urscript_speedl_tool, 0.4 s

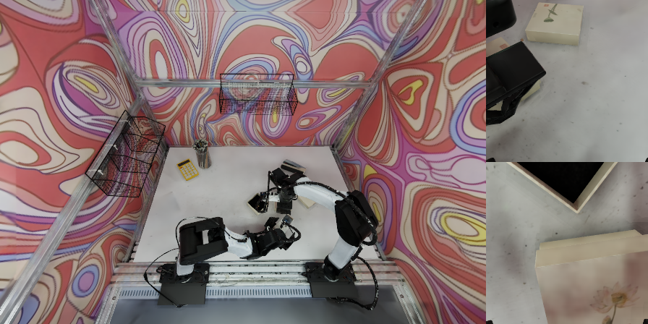R 203 839 404, 5 99 13, 16 -13 98, 91. L 196 833 286, 65 47 59, 67 1 -74, 91. Camera 907, 0 78 63, 100 0 0

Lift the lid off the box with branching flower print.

speedl(in_tool([-0.001, -0.001, -0.001, 0.01, 0.00, -0.02]), a=5) # right
rq_move(0) # right
speedl(in_tool([0.000, 0.000, 0.000, 0.00, 0.00, 0.00]), a=5) # left
rq_move(0) # left
